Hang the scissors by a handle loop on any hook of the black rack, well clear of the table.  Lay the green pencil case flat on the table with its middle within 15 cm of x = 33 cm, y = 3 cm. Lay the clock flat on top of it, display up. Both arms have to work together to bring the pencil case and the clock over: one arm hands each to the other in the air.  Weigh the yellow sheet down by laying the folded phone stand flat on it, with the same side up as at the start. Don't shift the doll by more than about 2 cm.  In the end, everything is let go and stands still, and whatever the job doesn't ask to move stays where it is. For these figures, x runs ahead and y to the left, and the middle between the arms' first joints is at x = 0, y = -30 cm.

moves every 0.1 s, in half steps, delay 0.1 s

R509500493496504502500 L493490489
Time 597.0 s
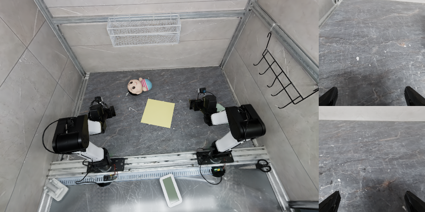C558 R559706395481545587598502520091 L406712378481553583597499523092

R517500485494506503500 L488478479500496498500
R535500469488512505500 L475462460500494498500
R550496456485518509500 L466448445500492496500
R541498461485516509500 L474464452498494496500
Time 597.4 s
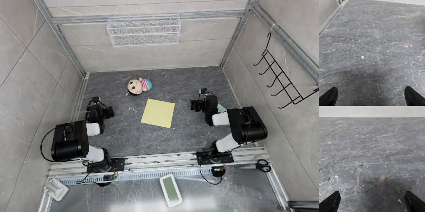C558 R564705391485549586599504515091 L402706373477551583596497528092

R542508453481518510496 L478486444491498493500
R547516446475520512500 L479506434485498491500
R558518432473526516495 L470508419483496491500
R562516429473526516500 L473504418483496491500
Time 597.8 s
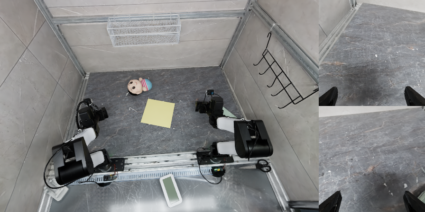C558 R572704385492554584600509503087 L395702364473553580594495534092

R558522424468526517500 L477512416481498488500
R555528420466526517500 L481522416479498486500
R551530418466526517495 L483524416481498486500
R549526418466526517495 L484520420483498487500
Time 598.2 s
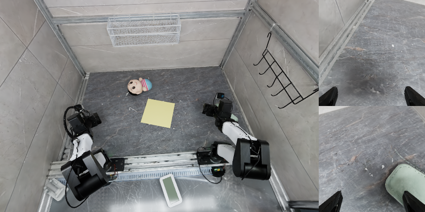C558 R583704375502562578598515486083 L388702351469560574590494543092

R547522418468526517495 L486516421485498487500
R545516419470528518500 L488512423485496489500
R540504423473528516500 L490506425487496491500
R540498427475528516500 L488498429491496493500
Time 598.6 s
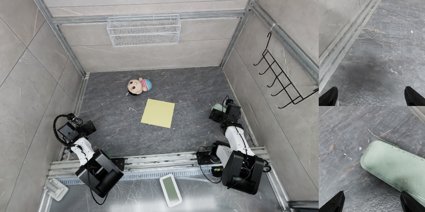C558 R593707363510572568593518467079 L383706336467568565585492552092

R538496425475528514500 L486492429493494493500
R537498421475528514500 L486490429492494495500
R533496418477528514494 L490488431492496495500
R531494418477528512494 L492488431494496498500
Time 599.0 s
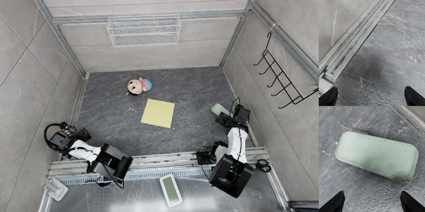C558 R600706353517579559584519450078 L378707324462572558579492561092

R529492418477526512494 L494488431494496498500
R525492420477526512500 L494488431494494498500
R525490420477526512500 L496486431494494498500
R523490420479526512500 L496488431494494498500
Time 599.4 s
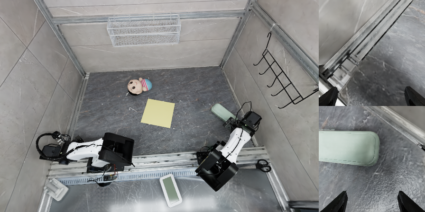C558 R608705340524585546571516432071 L375707310457576549571495571092

R521492417479526512500 L496486431496496500500
R521494419479526512500 L496486431496496500500
R516494421479524514494 L496484431498496500500
R518494421479524512494 L495484433498496500500
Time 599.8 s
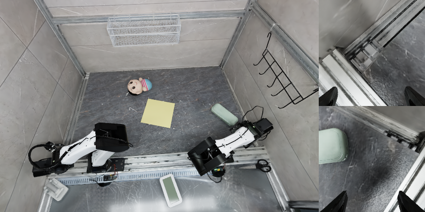C558 R614704327528590532555512418070 L373707295454579540562497579092

R521496419479524512494 L495484433500496502500
R521498417481524512500 L495486433500496502500
R519500417481524512500 L496486431500496502500
R519502417483524513500 L494486431502496502500
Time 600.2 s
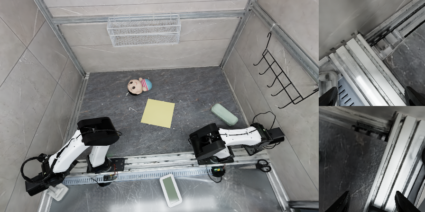C558 R620705313527595517536507407063 L372708279452582532553498585092

R518504421485522511500 L493488433502496502500
R516504427487520509500 L495488439504496504500
R514500447490512505500 L497488460
R514500457492508503494 L497488468504500504500
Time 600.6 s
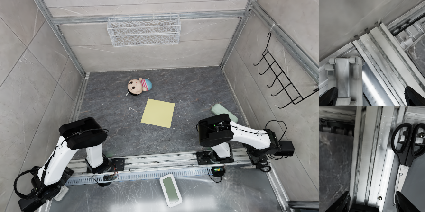C558 R622708301521597508521504402063 L372708267451583528547499588092

R515498461492506501494 L494488475504502504500
R515500463494508503500 L494488477506500504500
R513500467494508503500 L496488480506500504500
R512496475496506502500 L495488484506500504500
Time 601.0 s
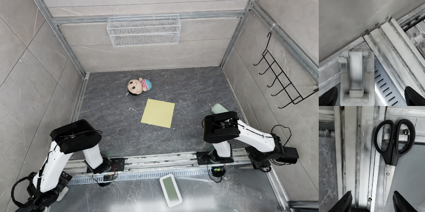C558 R624709296520598505516501401057 L371708262451583526546499589092

R508494481 L495486490506500504500
R505494482498502502500 L495486492506500504500
R505496482498502502500 L495488492506500504500
R505498482498504502500 L495490490506500504500
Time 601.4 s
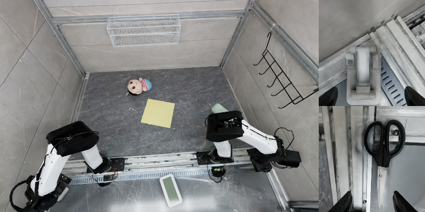C558 R625709293520598503513501401057 L371708259451583525545500589092

R505498482498504502500 L495490490506500504500
R505496488 L495488494506500504500
R503494492 L492486499505500506500
R502492496 L494486503505502506500
